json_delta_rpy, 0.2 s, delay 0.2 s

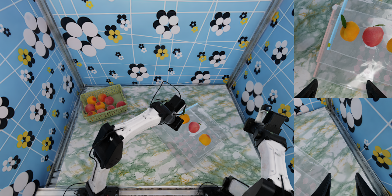R 287 -474 189, 66 -35 -66, -46 -89 1, 39. L 332 -73 155, 38 -31 -87, -65 -76 -1, 79. Camera -108 61 884, 64 0 -77, -1 -100 -1

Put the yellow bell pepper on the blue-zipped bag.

{"left": {"position": {"x": 0.1, "y": 0.3, "z": 0.7}, "rotation": {"roll": -0.1, "pitch": -0.1, "yaw": -0.3}}}
